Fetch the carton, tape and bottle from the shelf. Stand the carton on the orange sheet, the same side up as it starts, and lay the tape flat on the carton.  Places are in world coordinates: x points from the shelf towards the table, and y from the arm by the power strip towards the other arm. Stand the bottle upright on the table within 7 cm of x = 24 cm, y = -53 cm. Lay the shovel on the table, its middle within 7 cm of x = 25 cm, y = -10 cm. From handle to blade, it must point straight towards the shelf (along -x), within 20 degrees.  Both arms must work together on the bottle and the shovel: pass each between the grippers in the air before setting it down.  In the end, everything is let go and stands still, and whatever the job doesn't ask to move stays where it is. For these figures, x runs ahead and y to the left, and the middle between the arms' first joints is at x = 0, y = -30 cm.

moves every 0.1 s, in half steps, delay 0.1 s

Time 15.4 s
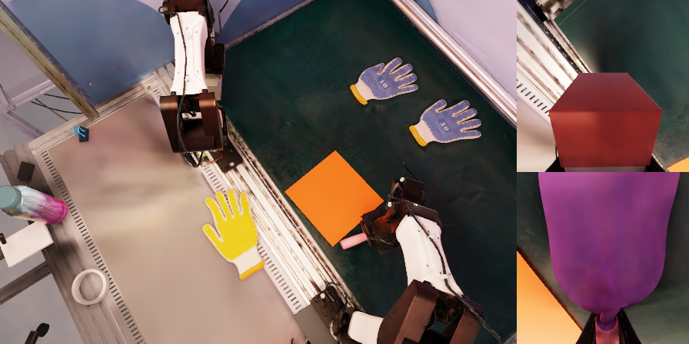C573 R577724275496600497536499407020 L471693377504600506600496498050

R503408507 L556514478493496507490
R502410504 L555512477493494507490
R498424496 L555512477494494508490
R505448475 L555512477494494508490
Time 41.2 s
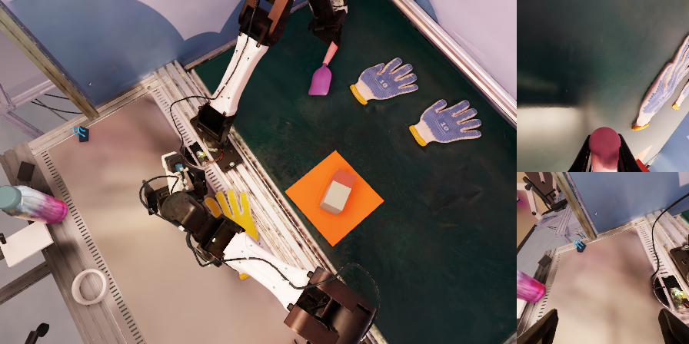C573 R445685305440540569580534550098 L563718420545582464574443465024

R437540429498470474500 L458480394498526535490
R438548427496470473500 L457476396501526534490
R442556425496468473500 L455476395501526534490
R445556424496468473500 L454476397503526536490
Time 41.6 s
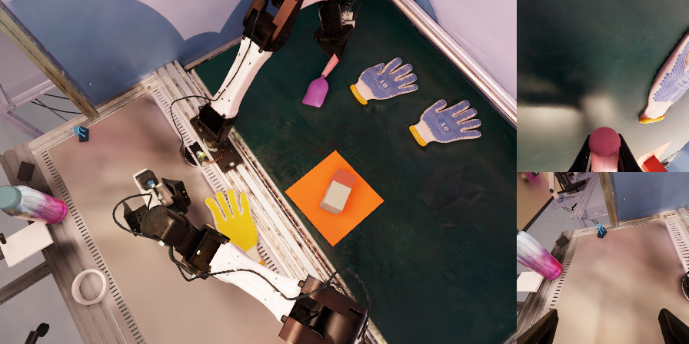C573 R435685293433544560573526563098 L564718409530589465575455451024

R448556424498468474500 L451478394503524536490
R446554423498468474500 L446480394504524537490
R447554421498468474500 L445480395504522537490
R447554421498468474500 L445480400504522537490
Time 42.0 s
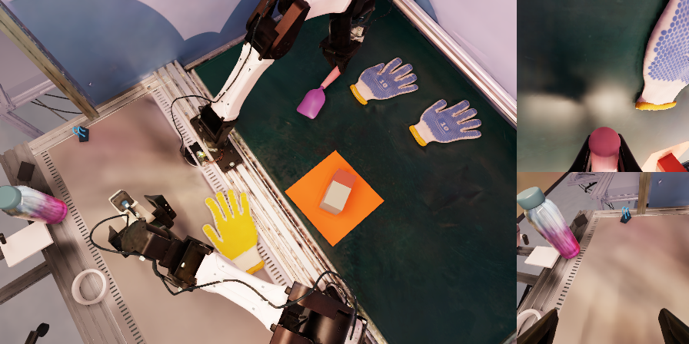C573 R426688282428550549564518575098 L564717397517594470571468437024

R451556419498468474500 L444484401507520536490
R454558418499468473500 L438486403508518539490
R458560416499468473500 L436488406509516537490
R459560414501468474500 L436488413508516534490
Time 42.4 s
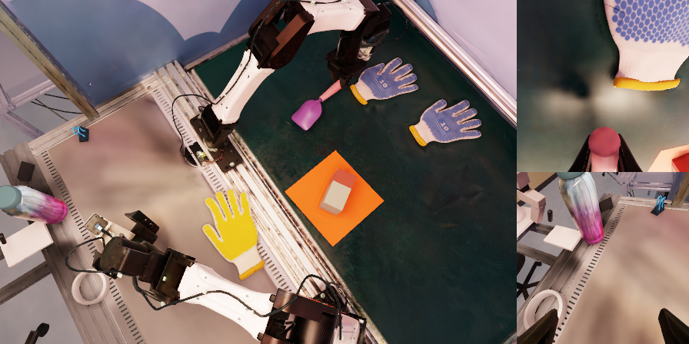C573 R416691269426557536550511586098 L564717383503598479563482425024

R461560415500468476500 L433490421508514534490
R463562415500466476500 L432492432508512532490
R465562413500466476500 L434492441506508531490
R468562415500468476500 L434492448504506529490
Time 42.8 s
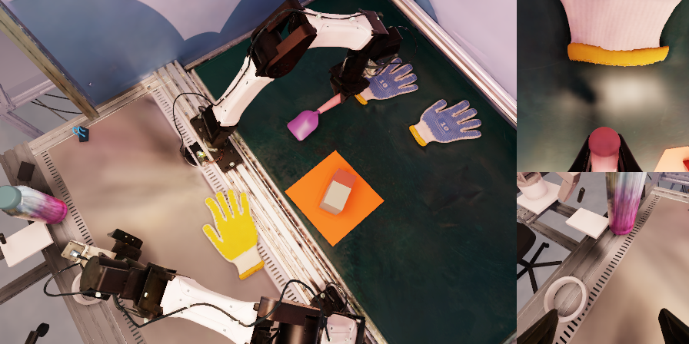C573 R409694256425562525536505593098 L563718373495599486557492418024

R480556436500476478500 L436490462502502526490
R488556443499480480500 L437494472499500523490
R492554451499482480500 L437498479497498522490
R490552454498484482500 L439500480494498523490
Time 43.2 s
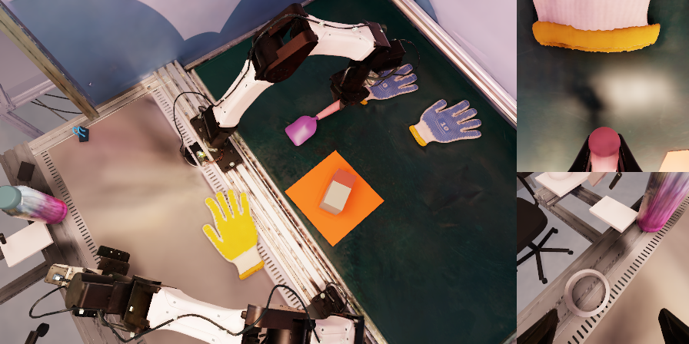C573 R405697248426565518525502597098 L563720370493599490555495417024

R490552454498484484500 L439500480494500523490
R495552458498486484500 L441500480494500523490
R499548470497490486500 L439498480494500523490
R498546474496492488500 L439500480494498523490
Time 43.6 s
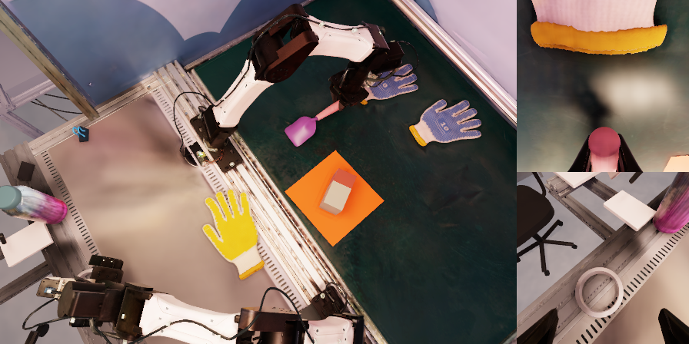C573 R403698243427568513518500598098 L562721371493599490555496417024

R498542477496494488500 L439504480494498523490
R498544474496492488500 L441504480493498522490
R497544469496492488500 L445504482494500520490
R498546467496492488500 L446504483494500520490
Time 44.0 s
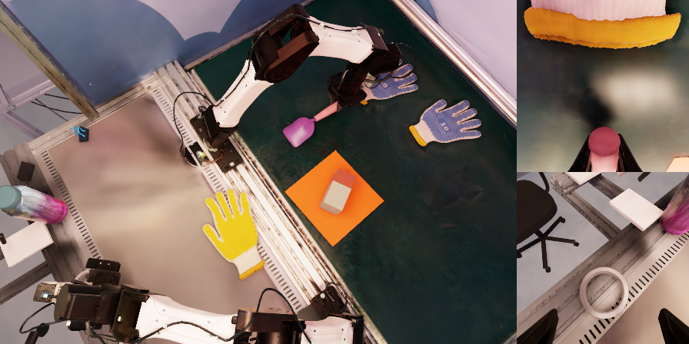C573 R402699240428569511514499599098 L561722370492599490556496417024

R501546474496494488500 L446504483494500520490
R502542482497496491500 L449502482494500520490
R503542488497498491500 L449502482494500520490
R502540489497500491500 L449502482494500520490
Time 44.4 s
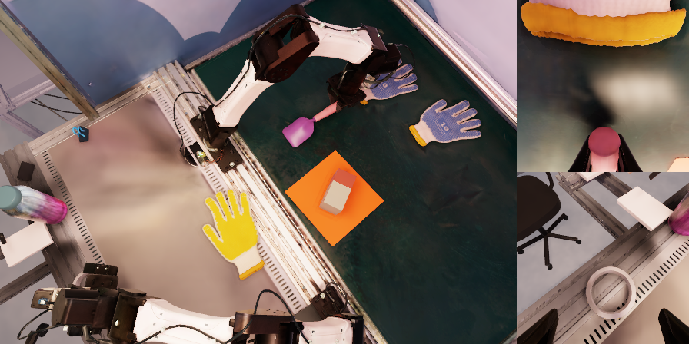C573 R401699238429569510512499599098 L561722370491599490556496417024

R502540489496500492500 L449502482494500520490
R504540491496500492500 L449502482494500520490
R504536491496500492500 L454498486495500518490
R504526493497500493500 L463494487495500514490
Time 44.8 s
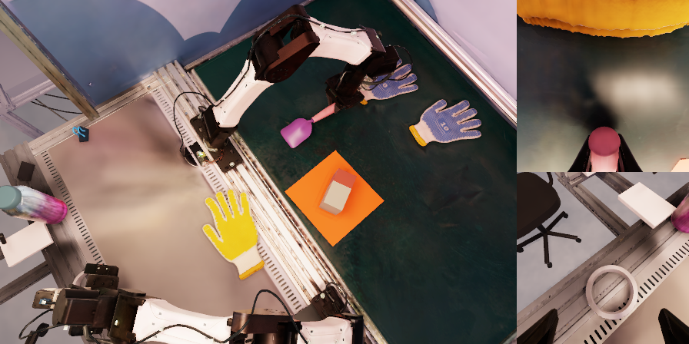C573 R401703238430571509511499599098 L559724369489599489556497417024

R503514495 L471490490497500512490
R502504497 L473490489498500511490
L481488492497500508490
L489490495
